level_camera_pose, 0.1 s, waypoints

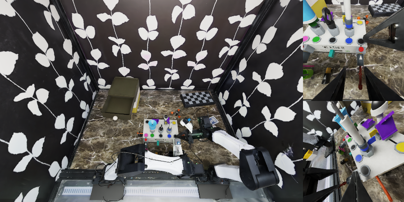R 186 766 332, -88 47 7, 36 54 76, 0. L 151 782 248, -1 65 76, 100 -1 2, 44. Camera 886, 1 77 63, 100 -1 0
R546692333412547507536554576000 L538696312499565576600499502044

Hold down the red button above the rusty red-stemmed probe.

R545692330410544502532561572000 L540697311502562579600499498044
